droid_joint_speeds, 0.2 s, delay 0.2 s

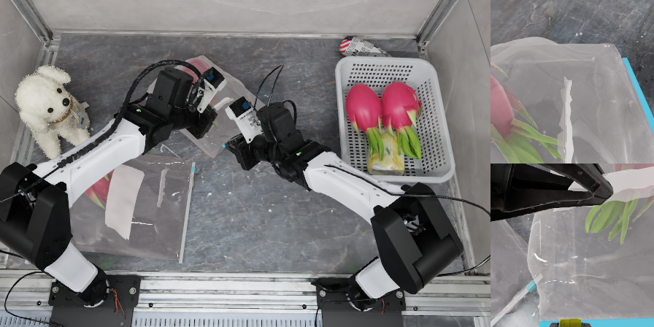R joints 36 94 54 -2 -19 5, 327 -3 120, 39 68 -63, 68 -67 -30, 14. L joints -30 100 70 -17 8 11, 404 50 140, 53 -46 -72, -68 -73 -4, 2. Camera -49 -31 909, 38 0 -92, 1 -100 1

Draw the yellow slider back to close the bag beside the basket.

[-0.01, 0.00, 0.00, -0.01, 0.00, -0.01, 0.87, 0.00, 0.00, 0.00, 0.00, 0.01, 0.02, 1.00]
